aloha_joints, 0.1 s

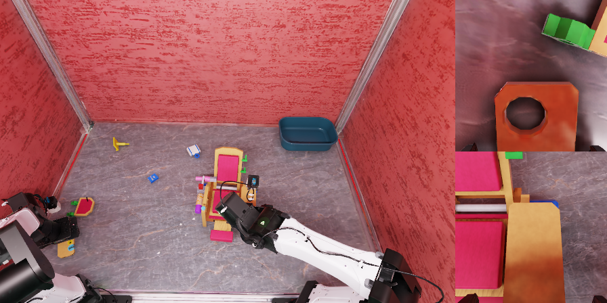R joints 54 72 52 -41 36 49, 252 -134 149, 70 -5 -71, -7 -100 0, 73. L joints 42 83 39 -33 5 19, 203 467 15, 23 9 -97, 37 -93 0, 72. Camera -117 -55 872, 63 -1 -78, 1 -100 2
[0.734, 1.443, 0.687, -0.578, 0.086, 0.334, 0.82, 0.937, 1.264, 0.902, -0.722, 0.620, 0.849, 0.82]

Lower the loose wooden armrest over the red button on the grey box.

[0.725, 1.446, 0.686, -0.564, 0.081, 0.331, 0.82, 0.937, 1.264, 0.902, -0.722, 0.620, 0.849, 0.82]
